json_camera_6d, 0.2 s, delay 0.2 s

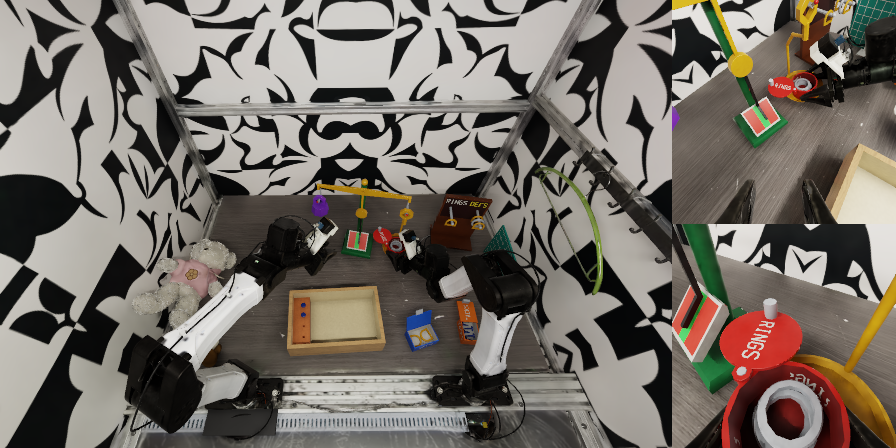R 216 86 1006, -50 -40 77, 84 -46 30, 66. L -20 69 793, 66 -11 74, 61 66 -45, 30. Camera 903, 0 -62 -78
{"right": {"position": [0.216, 0.086, 1.006], "rotation": [-0.230, -0.793, -0.565, 0.837, -0.458, 0.301], "gripper": 0.066}, "left": {"position": [-0.020, 0.069, 0.793], "rotation": [0.440, -0.745, -0.502, 0.606, 0.659, -0.446], "gripper": 0.030}}

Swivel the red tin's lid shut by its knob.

{"right": {"position": [0.216, 0.058, 0.973], "rotation": [-0.226, -0.779, -0.584, 0.838, -0.462, 0.291], "gripper": 0.055}, "left": {"position": [0.004, 0.111, 0.775], "rotation": [0.640, -0.477, -0.603, 0.322, 0.878, -0.354], "gripper": 0.018}}
